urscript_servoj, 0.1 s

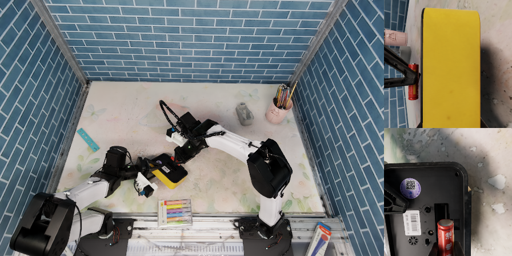R joints 44 111 83 -47 -29 3, 247 37 84, -17 51 -84, 64 -59 -49, 13. L joints -14 71 15 12 47 109, 216 121 63, 28 -83 -48, -42 35 -84, 41. Camera -98 -5 909, 52 -2 -85, 0 -100 2
servoj([0.7632, 1.9363, 1.4431, -0.8192, -0.5048, 0.0602]) # right
rq_move(220) # right
servoj([-0.2494, 1.2387, 0.2623, 0.2134, 0.8213, 1.8943]) # left
rq_move(142) # left

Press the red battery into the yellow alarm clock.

servoj([0.7695, 1.9471, 1.4388, -0.8093, -0.5277, 0.0551]) # right
rq_move(235) # right
rq_move(255) # left
